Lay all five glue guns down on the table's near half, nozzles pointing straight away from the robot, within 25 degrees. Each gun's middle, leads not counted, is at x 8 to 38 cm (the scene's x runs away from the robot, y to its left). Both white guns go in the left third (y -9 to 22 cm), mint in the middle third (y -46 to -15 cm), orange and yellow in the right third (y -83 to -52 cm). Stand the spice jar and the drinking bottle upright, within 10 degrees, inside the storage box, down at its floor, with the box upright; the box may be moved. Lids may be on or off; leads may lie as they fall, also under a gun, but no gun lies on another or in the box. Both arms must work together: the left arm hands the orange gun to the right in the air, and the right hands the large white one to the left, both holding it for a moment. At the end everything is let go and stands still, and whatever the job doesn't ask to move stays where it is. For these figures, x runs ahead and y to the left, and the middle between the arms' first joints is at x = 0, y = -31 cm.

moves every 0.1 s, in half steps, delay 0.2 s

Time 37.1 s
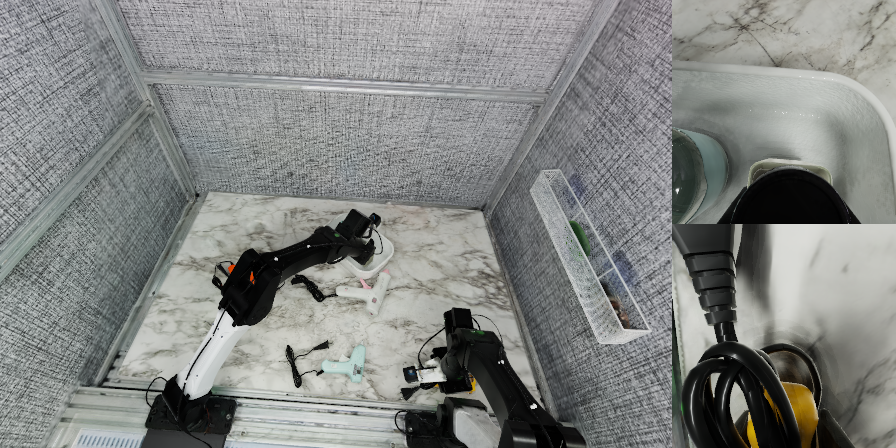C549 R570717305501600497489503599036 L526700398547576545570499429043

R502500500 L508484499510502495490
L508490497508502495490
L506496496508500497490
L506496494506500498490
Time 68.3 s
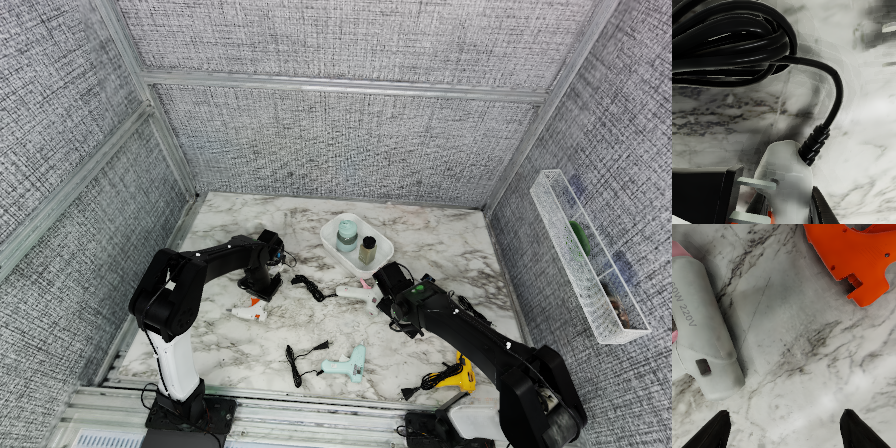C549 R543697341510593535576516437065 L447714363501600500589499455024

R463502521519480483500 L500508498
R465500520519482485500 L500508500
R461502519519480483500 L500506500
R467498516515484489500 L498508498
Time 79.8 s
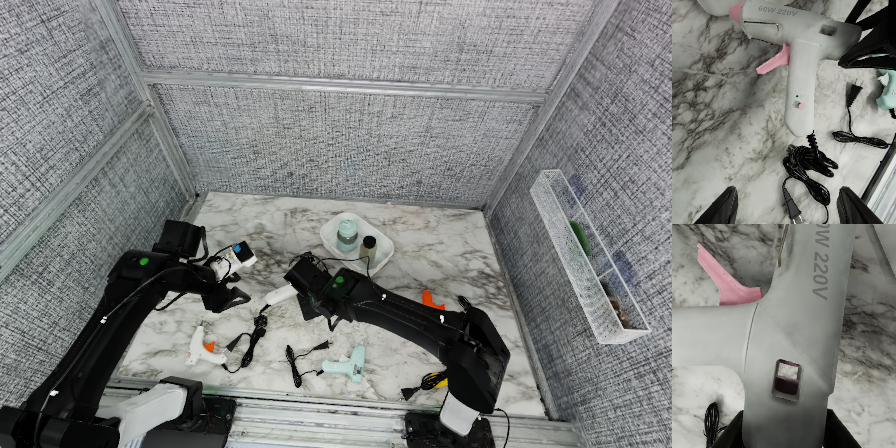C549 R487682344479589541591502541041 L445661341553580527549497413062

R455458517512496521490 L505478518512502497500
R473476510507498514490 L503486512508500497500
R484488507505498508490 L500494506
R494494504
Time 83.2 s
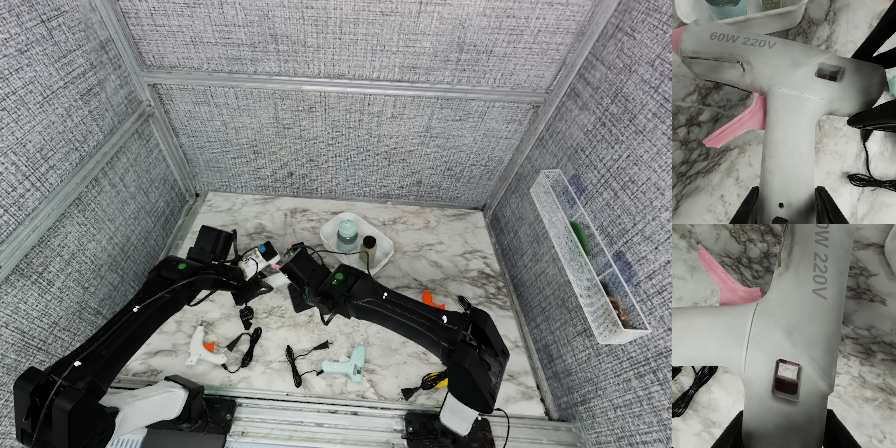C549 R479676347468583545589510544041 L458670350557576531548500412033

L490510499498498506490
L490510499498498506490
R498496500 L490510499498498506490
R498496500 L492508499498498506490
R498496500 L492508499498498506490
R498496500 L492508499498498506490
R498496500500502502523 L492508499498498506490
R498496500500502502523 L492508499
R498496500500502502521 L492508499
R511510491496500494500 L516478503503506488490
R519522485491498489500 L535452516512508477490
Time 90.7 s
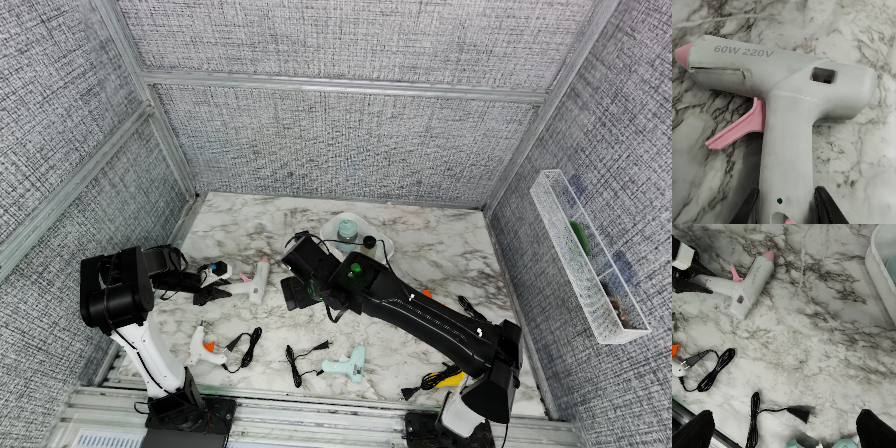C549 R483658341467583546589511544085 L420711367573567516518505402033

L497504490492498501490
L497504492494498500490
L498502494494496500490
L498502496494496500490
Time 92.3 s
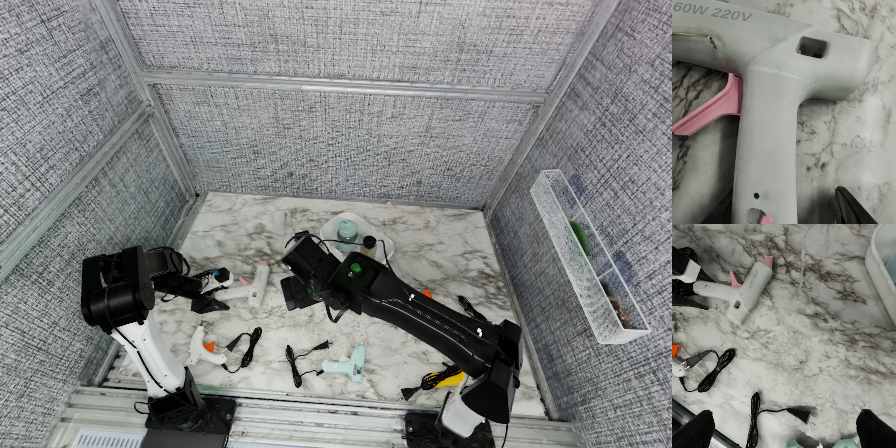C549 R483657341467583546589511544085 L418714362568573507515495401057

L439364516519498491532
L471360514519502489532
L499388512519502489517
L509414517521500488500
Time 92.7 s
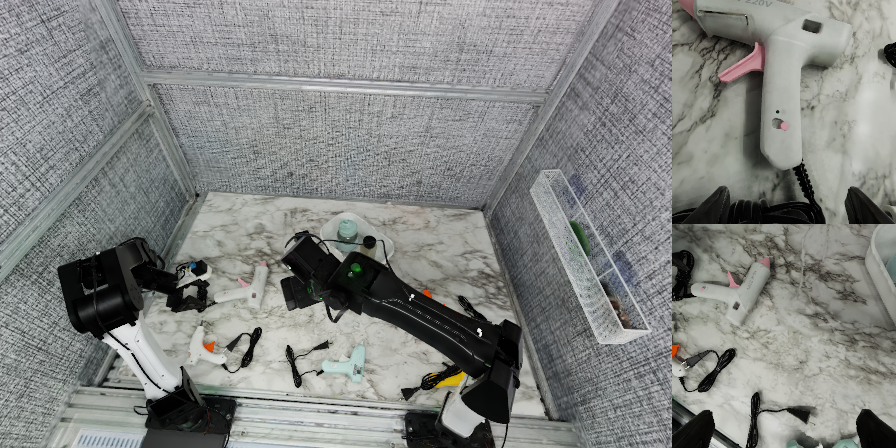C549 R483657341467583546589511544085 L405704360567574506518492402080

L512438521523498488500
L508448530525496490500
L504452534526496492500
L503452536528494494500
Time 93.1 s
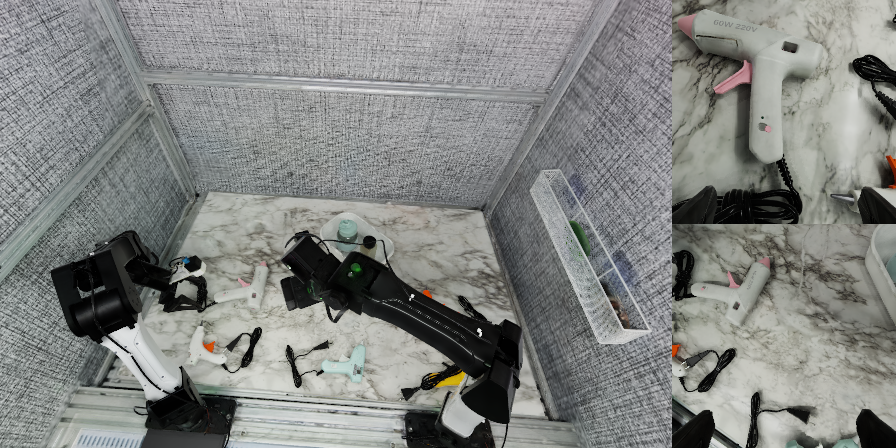C549 R483657341467583546589511544085 L405698358569573502515489402088

L503454536526494492500
L504462532521494490500
L506476526515494491500
L507488516509496489500
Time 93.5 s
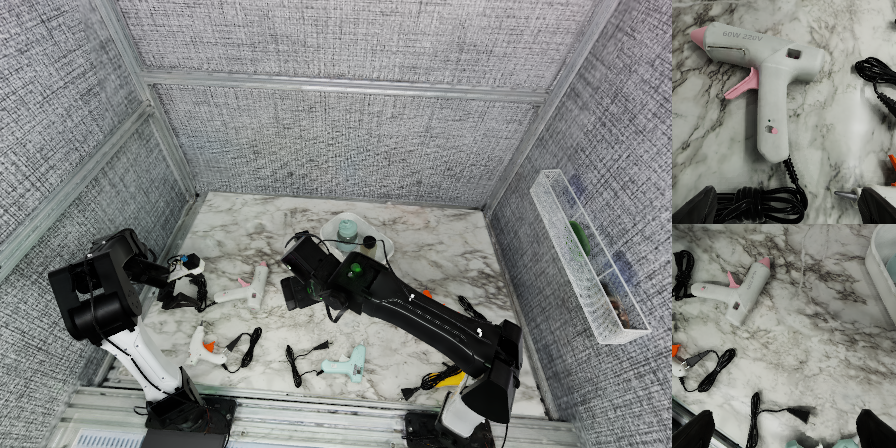C549 R483657341467583546589511544085 L405694360568573507515495401088

L507494510506496494500
L502498506
hold
hold
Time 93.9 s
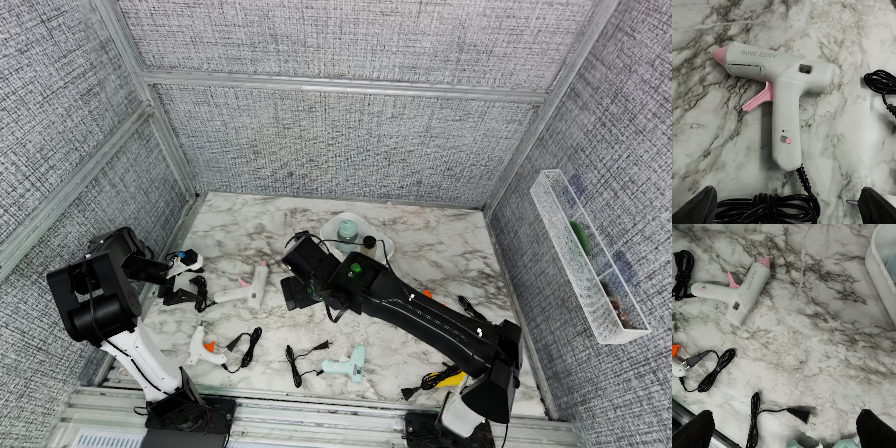C549 R483657341467583546589511544085 L406691362571570511516499401088

hold
L500504498
L500504496
L502502496
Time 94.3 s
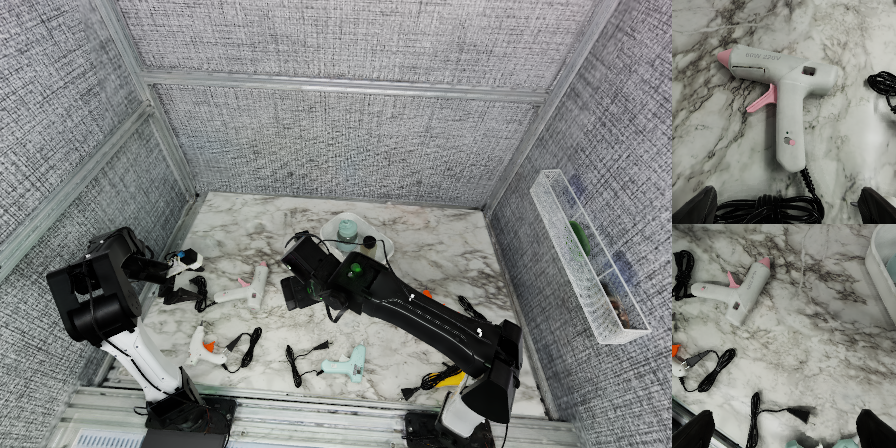C549 R483657341467583546589511544085 L406691363571569513517501401088

L502502496
L500502496
hold
hold
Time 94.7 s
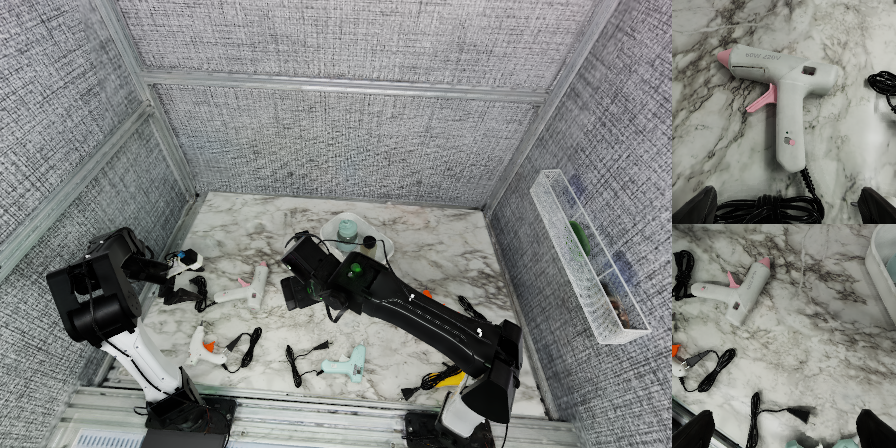C549 R483657341467583546589511544085 L406691362571569513517501401088

hold
hold
hold
hold
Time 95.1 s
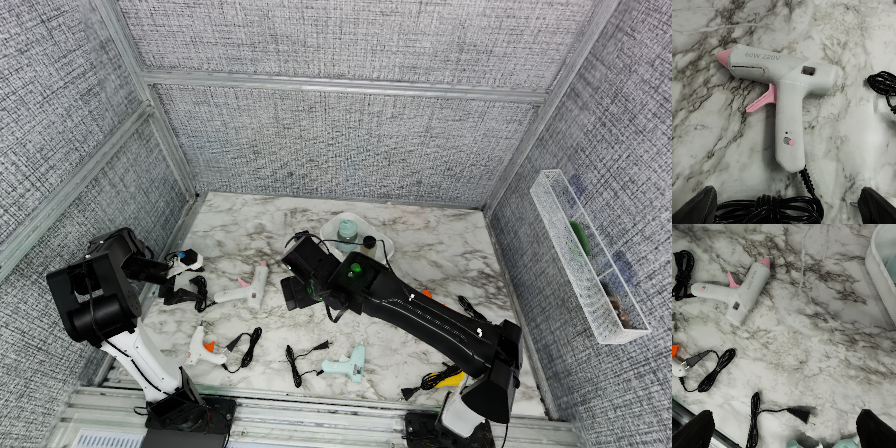C549 R483657341467583546589511544085 L406691362571569513517501401088

hold
hold
hold
hold
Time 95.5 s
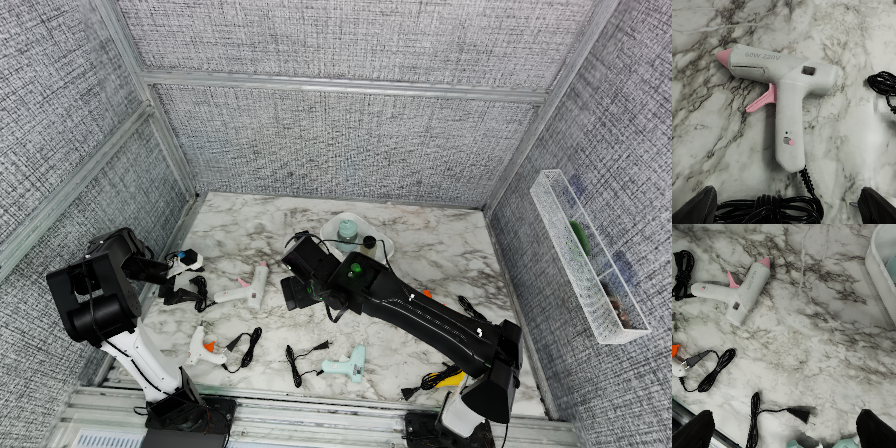C549 R483657341467583546589511544085 L406691362571569513517501401088

hold
hold
hold
hold
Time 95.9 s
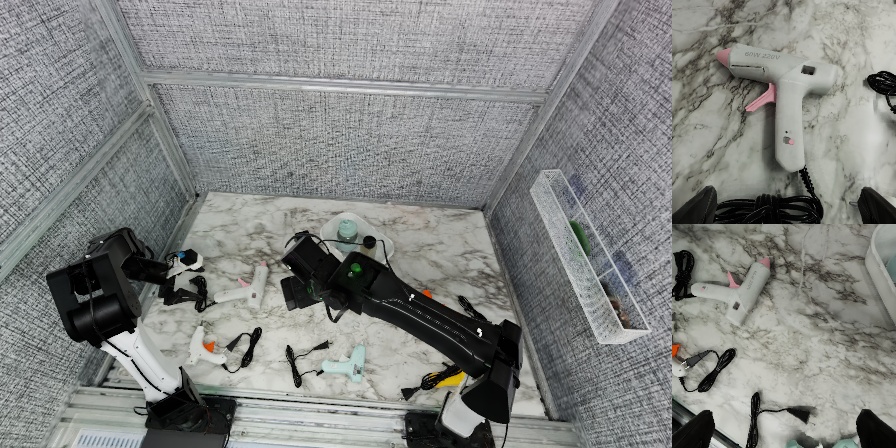C549 R483657341467583546589511544085 L406691362571570513517501401088

done
